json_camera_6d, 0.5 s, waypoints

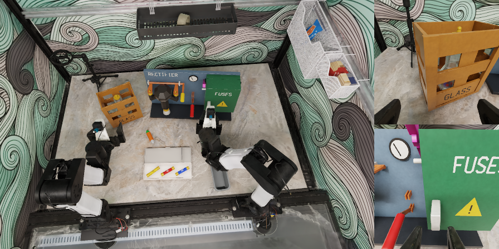R 92 -48 968, 5 -82 57, 100 5 -3, 29. L -339 7 991, -4 -79 61, 100 -6 -2, 95. Camera 992, -1 -46 -89
{"right": {"position": [0.092, -0.048, 0.968], "rotation": [0.002, -0.572, -0.820, 0.999, 0.045, -0.029], "gripper": 0.029}, "left": {"position": [-0.339, 0.007, 0.991], "rotation": [-0.049, -0.604, -0.796, 0.998, -0.061, -0.015], "gripper": 0.095}}

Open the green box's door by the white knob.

{"right": {"position": [0.095, -0.075, 0.993], "rotation": [-0.005, -0.579, -0.815, 0.998, 0.046, -0.039], "gripper": 0.030}, "left": {"position": [-0.339, 0.007, 0.991], "rotation": [-0.049, -0.603, -0.796, 0.998, -0.061, -0.015], "gripper": 0.095}}
